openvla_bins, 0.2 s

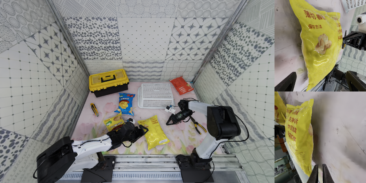R 237 251 756, -70 62 36, 62 27 74, 7. L 40 294 690, 74 16 65, 56 -67 -48, 91. Camera 799, 0 -63 -78

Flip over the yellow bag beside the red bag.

128 131 132 128 128 128 17 128 128 128 128 128 128 249
